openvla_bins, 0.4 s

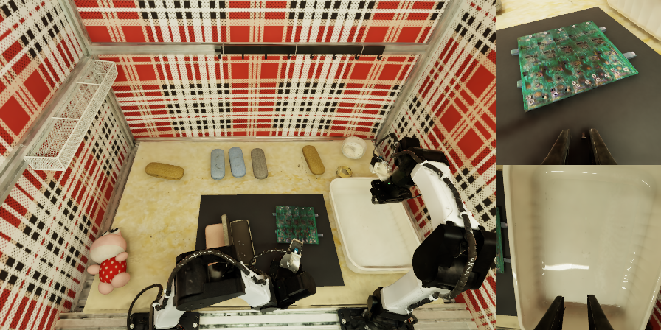R 420 113 848, -3 51 86, 99 -8 9, 20. L 145 307 879, 32 -31 89, 92 33 -22, 19. Camera 895, 1 -64 -77

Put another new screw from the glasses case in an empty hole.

128 128 128 128 128 128 55 129 129 131 128 128 128 56
